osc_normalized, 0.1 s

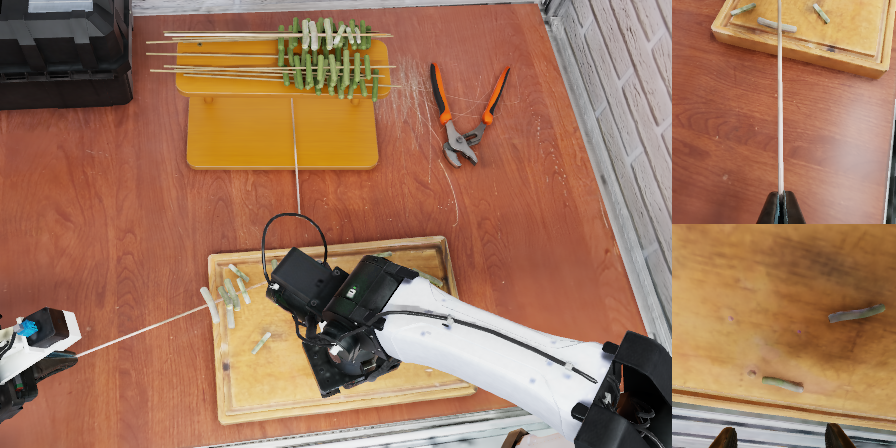R 147 -108 74, -6 -4 -100, 34 -94 2, 46. L 161 226 105, 26 -65 -71, -93 -38 0, 1. Camera -4 -5 872, 40 -11 -91, -5 -99 10

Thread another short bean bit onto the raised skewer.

[-0.019, -0.017, -0.024, -0.005, 0.006, -0.084, -0.06, 0.000, 0.000, 0.000, 0.000, 0.000, 0.000, 1.00]
